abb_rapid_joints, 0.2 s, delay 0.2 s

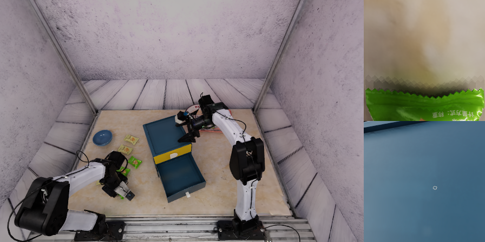R joints 17 115 106 -64 -57 -72, 375 -42 235, -9 85 -52, 99 12 4, 86. L joints -14 81 35 -47 1 111, 176 260 17, -4 -2 -100, -82 57 2, 38. Camera -126 -58 892, 66 0 -75, 0 -100 -1
T_ROB_R: MoveAbsJ [17.4,115.4,106.3,-63.7,-57.4,-71.6], vmax, fine, tool0;
T_ROB_R: g_MoveTo 86.0;
T_ROB_L: MoveAbsJ [-13.9,80.5,34.9,-46.7,1.4,111.3], vmax, fine, tool0;
T_ROB_L: g_MoveTo 38.2;

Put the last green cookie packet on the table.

T_ROB_R: MoveAbsJ [17.2,117.4,105.3,-65.2,-53.9,-70.6], vmax, fine, tool0;
T_ROB_L: MoveAbsJ [-13.9,81.6,36.9,-46.1,1.4,111.3], vmax, fine, tool0;
T_ROB_L: g_MoveTo 36.4;
